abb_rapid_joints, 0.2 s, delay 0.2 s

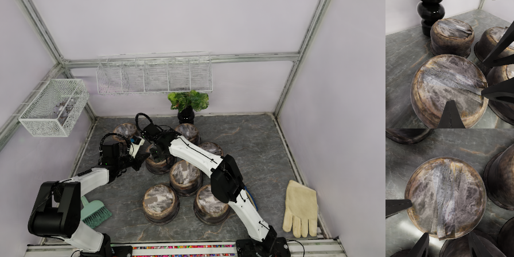R joints 49 133 127 -60 11 19, 383 91 125, 41 19 -89, 45 -89 2, 50. L joints -6 91 43 11 37 17, 391 163 112, 57 -67 -47, -71 -69 13, 0. Camera -135 -46 893, 66 -1 -76, -5 -100 -2
T_ROB_R: MoveAbsJ [48.8,132.7,127.5,-59.9,11.0,19.2], vmax, fine, tool0;
T_ROB_R: g_MoveTo 49.9;
T_ROB_L: MoveAbsJ [-5.7,90.6,43.3,10.9,37.0,17.3], vmax, fine, tool0;
T_ROB_L: g_MoveTo 0.0;

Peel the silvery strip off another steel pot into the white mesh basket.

T_ROB_R: MoveAbsJ [49.1,132.8,121.7,-53.7,10.6,19.1], vmax, fine, tool0;
T_ROB_R: g_MoveTo 50.1;
T_ROB_L: MoveAbsJ [-5.8,93.3,43.2,13.9,36.5,16.9], vmax, fine, tool0;
